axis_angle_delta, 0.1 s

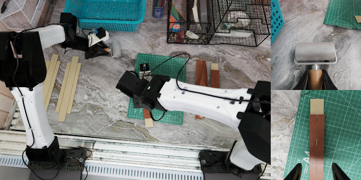R 227 -17 56, 35 3 -94, 11 -99 1, 52. L 460 163 16, 12 -78 -62, -99 -14 -1, 22. Camera -1 -3 721, 36 4 -93, 2 -100 -4

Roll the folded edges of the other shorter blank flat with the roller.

right position: 0.4 0.3 0.2; rotation: 0.44 -0.90 -0.04 1.3; gripper: 5.3
left position: -0.1 -0.1 -0.2; rotation: 0.12 0.99 0.09 1.1; gripper: 0.0
